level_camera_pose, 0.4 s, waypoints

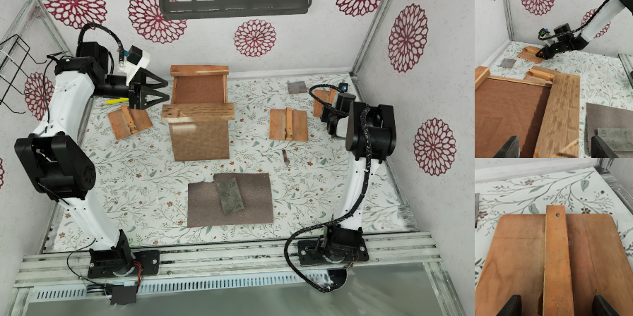R 363 836 748, 15 51 85, 98 1 -18, 53. L -214 550 565, 94 30 17, 20 -7 -98, 55. Camera 861, -2 85 53, 100 2 0
R591709437515551585598501482053 L446637391594530517520493402055

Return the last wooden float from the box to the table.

R589695428514551585599500483055 L446638391594531517520493402055
